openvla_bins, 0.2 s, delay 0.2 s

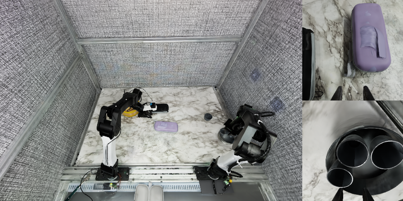R 516 217 853, -3 61 80, 65 62 -45, 25. L -4 111 930, 70 54 48, -13 75 -65, 26. Camera 885, -2 -64 -77

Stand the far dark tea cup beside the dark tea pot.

129 129 131 128 128 128 64 128 128 128 128 128 128 73
